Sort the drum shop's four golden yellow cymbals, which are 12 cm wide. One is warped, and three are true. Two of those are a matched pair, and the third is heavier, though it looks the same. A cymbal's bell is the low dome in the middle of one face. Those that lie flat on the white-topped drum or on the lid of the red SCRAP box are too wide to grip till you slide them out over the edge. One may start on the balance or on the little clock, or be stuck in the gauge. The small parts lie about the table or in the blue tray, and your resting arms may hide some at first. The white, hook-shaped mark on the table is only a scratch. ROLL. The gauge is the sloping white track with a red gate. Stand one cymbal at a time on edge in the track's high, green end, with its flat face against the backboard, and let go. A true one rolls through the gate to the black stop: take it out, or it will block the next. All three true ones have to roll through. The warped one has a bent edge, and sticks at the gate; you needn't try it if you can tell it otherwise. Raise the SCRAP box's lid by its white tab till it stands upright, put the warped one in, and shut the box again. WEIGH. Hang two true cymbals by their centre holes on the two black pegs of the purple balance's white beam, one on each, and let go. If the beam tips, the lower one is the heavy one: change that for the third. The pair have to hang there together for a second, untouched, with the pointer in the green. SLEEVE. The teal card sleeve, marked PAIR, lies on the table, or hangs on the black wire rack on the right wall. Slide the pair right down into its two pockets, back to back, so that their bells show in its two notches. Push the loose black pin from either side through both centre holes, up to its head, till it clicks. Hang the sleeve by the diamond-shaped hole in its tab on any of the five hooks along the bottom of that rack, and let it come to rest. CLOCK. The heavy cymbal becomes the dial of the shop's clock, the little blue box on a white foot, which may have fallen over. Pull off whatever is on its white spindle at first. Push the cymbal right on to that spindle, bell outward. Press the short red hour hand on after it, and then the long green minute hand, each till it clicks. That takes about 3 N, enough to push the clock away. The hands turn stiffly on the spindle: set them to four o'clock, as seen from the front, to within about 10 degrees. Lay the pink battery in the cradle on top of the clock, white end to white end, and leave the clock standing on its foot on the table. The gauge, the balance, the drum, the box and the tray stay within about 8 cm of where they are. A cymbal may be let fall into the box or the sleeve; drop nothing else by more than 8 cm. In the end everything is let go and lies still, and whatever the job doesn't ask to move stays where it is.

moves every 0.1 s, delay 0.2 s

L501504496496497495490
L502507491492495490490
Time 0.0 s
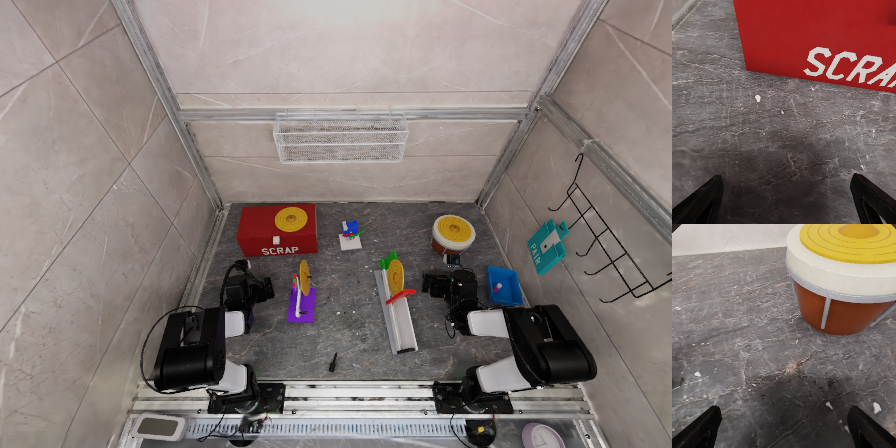C550 R587709370500551586600506496095 L428715365494561579598488517095

L503495496493490484481
L503478504496487480486
L506459516502485477480
L508451521504484475487
L514449524505485474480
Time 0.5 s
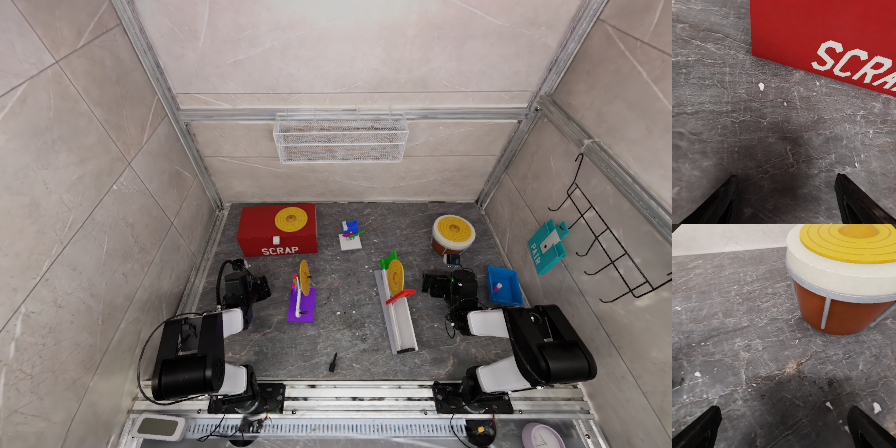C550 R587709370500551586600506496095 L429713365495566575594477526068

L519446526506486473486
L522443529508487473479
L523440531510488473486
L524443530510489473480
L524447530510489473487
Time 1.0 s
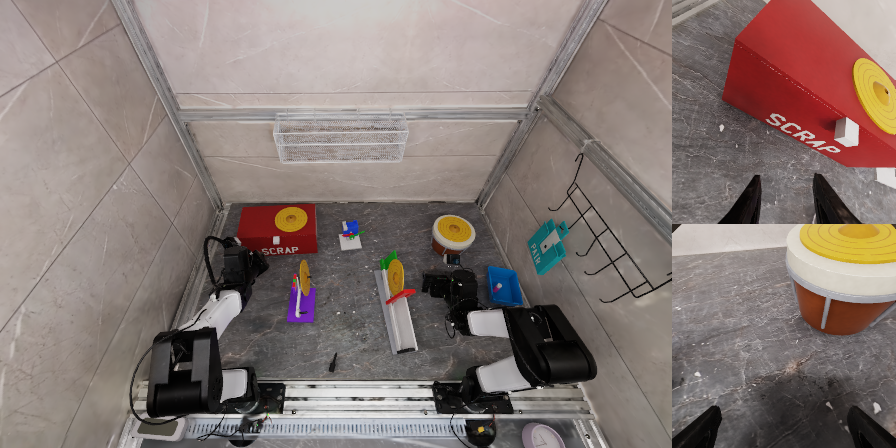C550 R587709370500551586600506496095 L436689379502557582576446536032

L521463528505488473482
L519477527500488473488
L516495528494487474487
L515505528490486476494
L515513531485485478500
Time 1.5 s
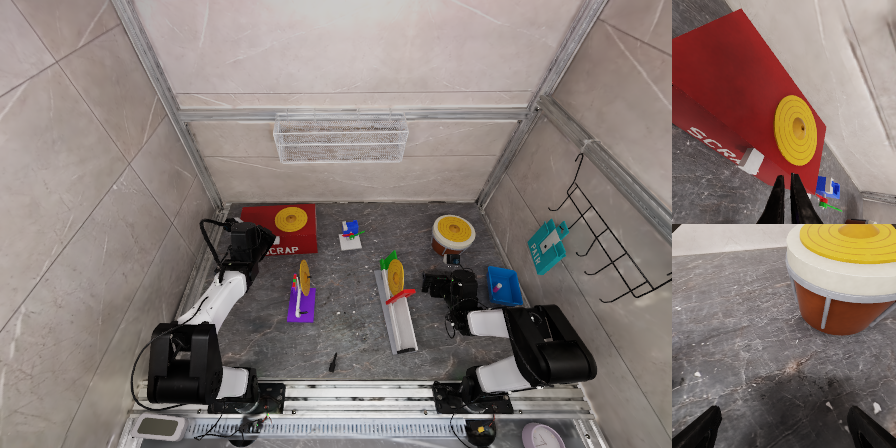C550 R587709370500551586600506496095 L444674390508549587553424538003

L515518532483484480500
L509514521487488485500
L510517519485488487500
L511519520483487488500
L511514521486489491500
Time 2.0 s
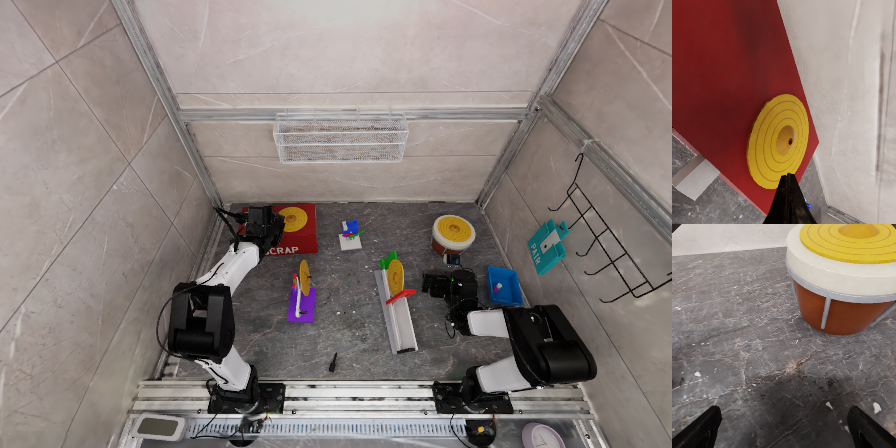C550 R587709370500551586600506496095 L451680403509562578526423558000

L512513520488491492500
L508511516490493494500
L508506520493494495500
L508506517494495496500
L508506513494496497500
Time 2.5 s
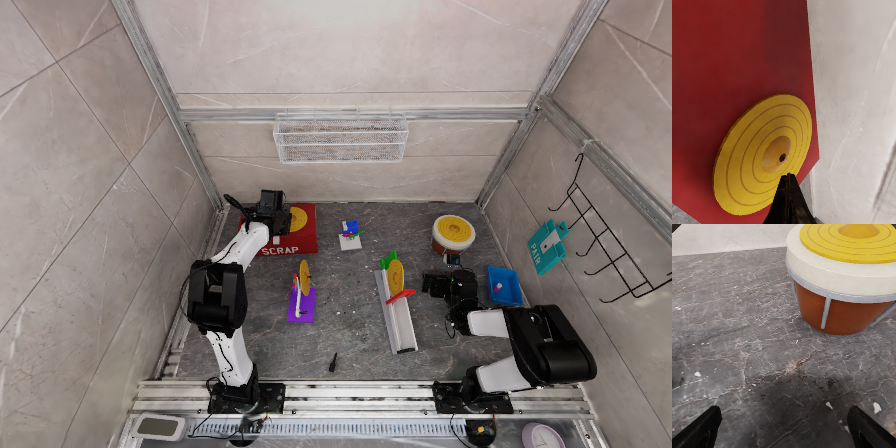C550 R587709370500551586600506496095 L455682415508570571512429569000

L505505508495496498500
L504503506497497499500
L503502505
L503501507
L503500508500499500500
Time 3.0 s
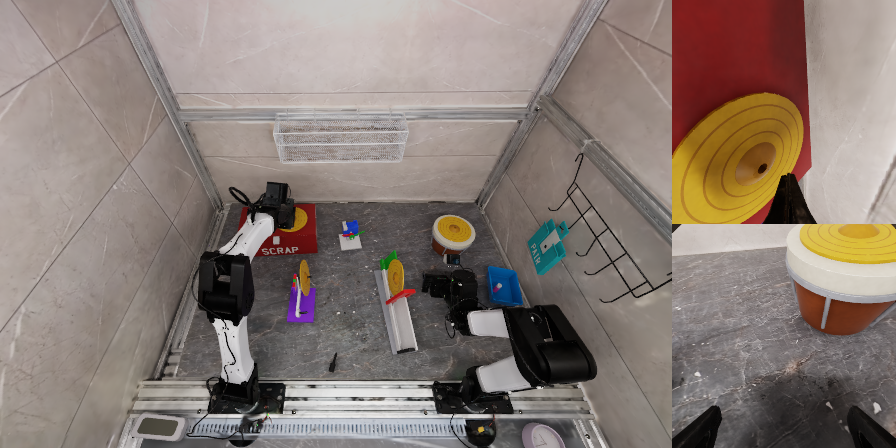C550 R587709370500551586600506496095 L458683419509572569508431572000

L503500508
L503500508
L503500507
L502501503
L502503500
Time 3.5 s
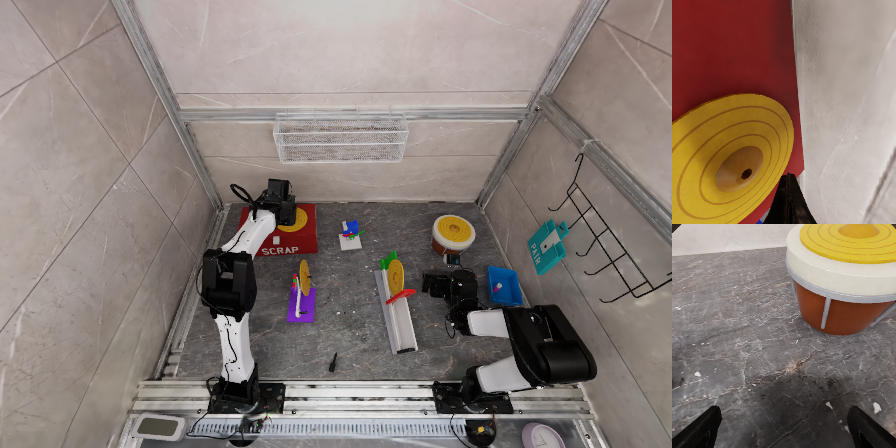C550 R587709370500551586600506496095 L458682422509571569508430571000

L502503500
L502502500
L501502500
L501502501
hold
hold
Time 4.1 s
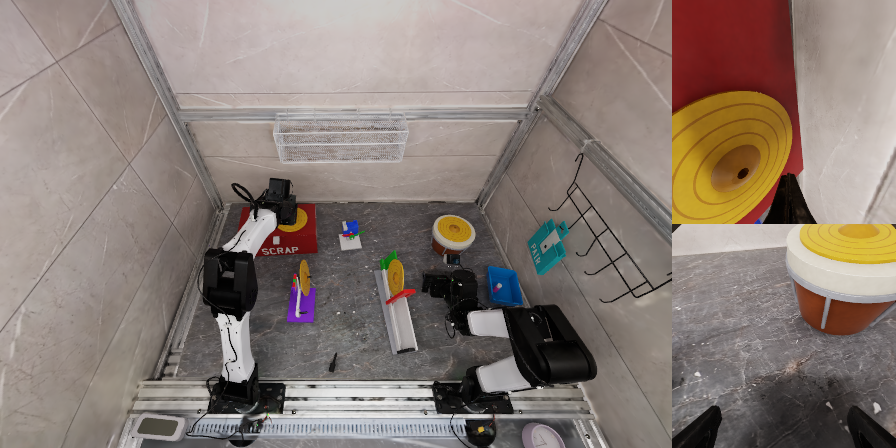C550 R587709370500551586600506496095 L459682422509572569508431572000

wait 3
L499499502501500500500
L497499504502499499500
L496503506
L494508509503498499500
L495514508
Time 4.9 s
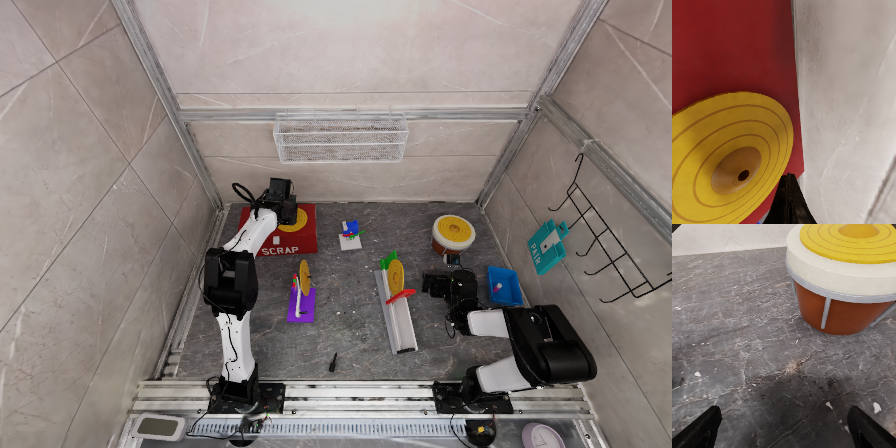C550 R587709370500551586600506496095 L459683423508572569507431572000

L496518505501499500500
L496519501
L496518500499499500500
L495514499
L496510500
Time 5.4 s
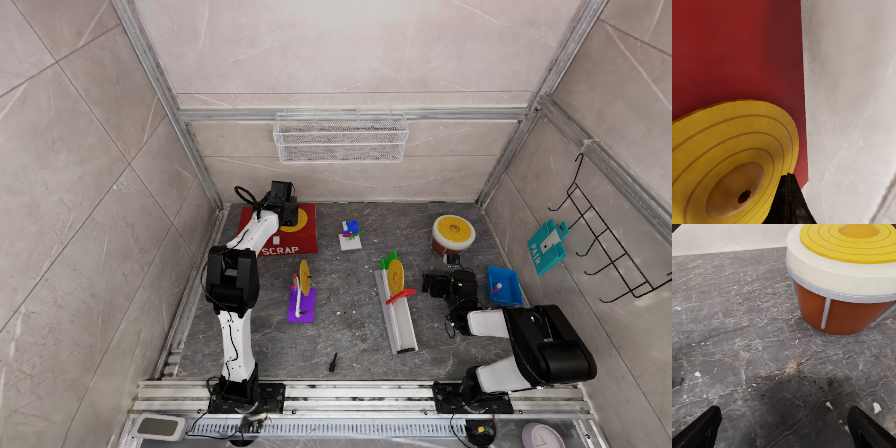C550 R587709370500551586600506496095 L459687424508572569507430571000

L496507497
L496505494501500500500
L495505488
L495501484
L495499478
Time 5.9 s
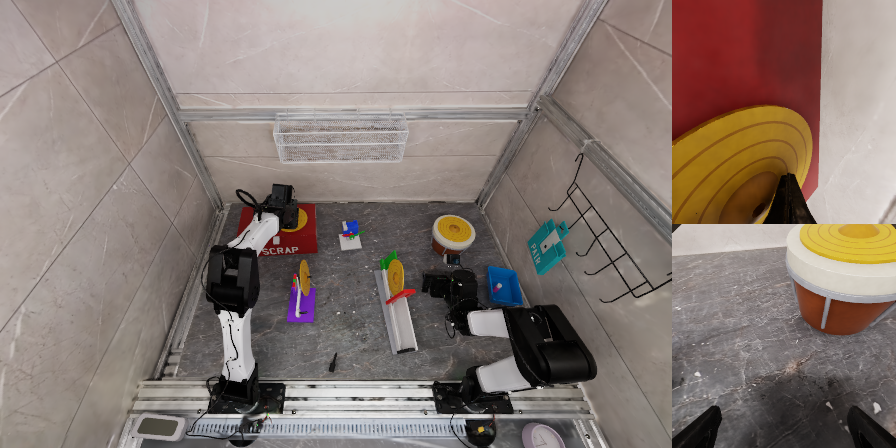C550 R587709370500551586600506496095 L459690424508572569506430571000

L494499474
L494500473
L494500473
L494501473
L494501473
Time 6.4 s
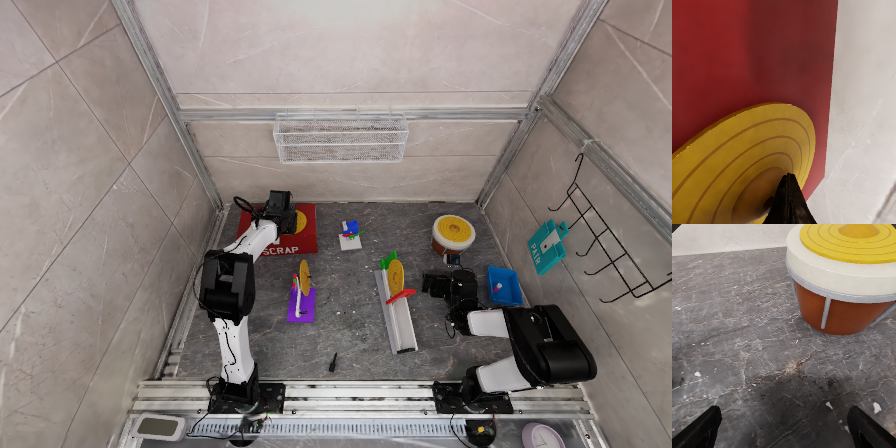C550 R587709370500551586600506496095 L458689418508570571506429570000

L495502472
L495503472
L496504474497500500500
L496504476496500500500
L497505480496500500500
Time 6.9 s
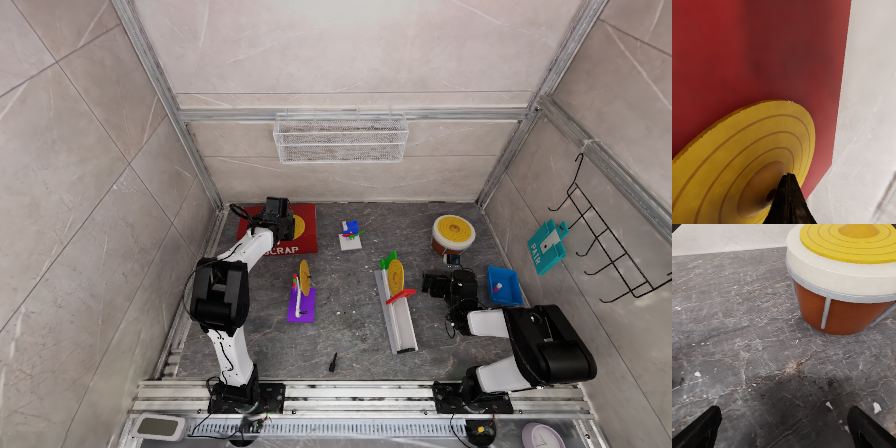C550 R587709370500551586600506496095 L457689410508570571506428569000

L498506483496500501500
L497506483494500501500
L497506481493500501500
L498495484493501501500
L499485487494501501500
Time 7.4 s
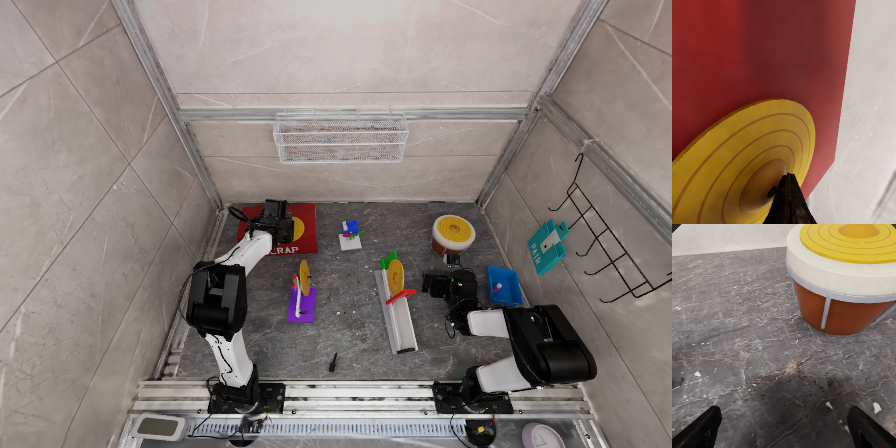C550 R587709370500551586600506496095 L456688409508570571506429570000

L498475488498504502500
L496467491503507503500
L491459478507509505500
L487450467511509506500
L484441461519507504500
